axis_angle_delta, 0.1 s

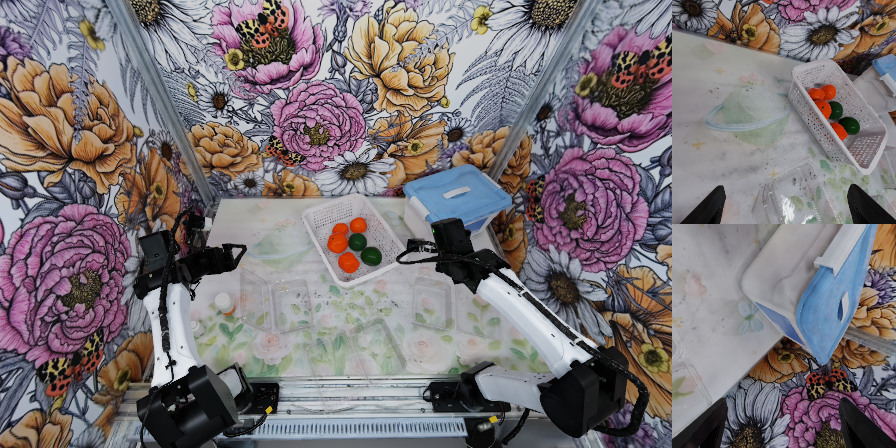R 337 -279 229, 71 -36 -60, 61 -10 78, 79. L 306 335 251, 75 -43 -51, -21 -87 44, 86. Camera -133 58 886, 64 -1 -77, -1 -100 1

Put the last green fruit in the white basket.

right position: -1.3 -2.2 1.0; rotation: -0.86 -0.51 0.04 4.1; gripper: 8.0
left position: 0.0 0.0 0.0; gripper: 8.6
